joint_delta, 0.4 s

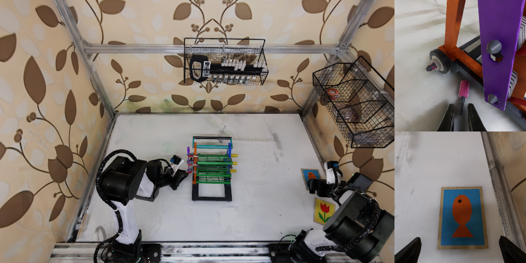R joints -48 79 31 -6 -29 -34, 265 -474 56, 69 -5 -72, -8 -100 -2, 93. L joints -13 111 26 48 38 12, 332 126 17, 49 -74 -46, -75 -62 21, 16. Camera -130 63 898, 63 0 -77, 0 -100 0

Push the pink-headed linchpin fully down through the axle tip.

L494507508490497491501
